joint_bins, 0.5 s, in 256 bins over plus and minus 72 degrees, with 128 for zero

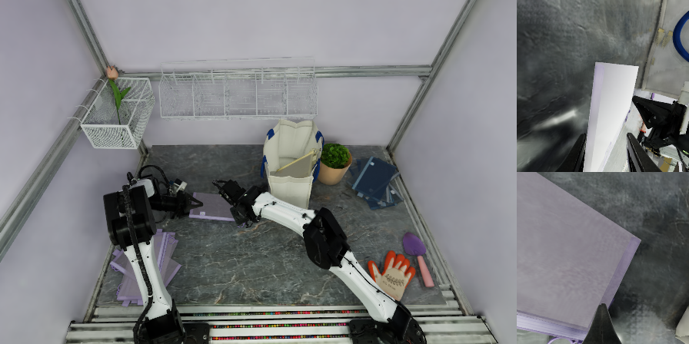R joints 50 149 131 -53 17 21, 405 104 17, 42 4 -91, 40 -90 14, 0. L joints 18 133 90 -55 57 10, 422 289 35, 17 -82 -54, 11 -53 84, 37. Camera -109 70 900, 63 -2 -78, -2 -100 0

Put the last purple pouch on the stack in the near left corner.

127 134 150 112 129 127 0 129 127 133 116 140 135 8
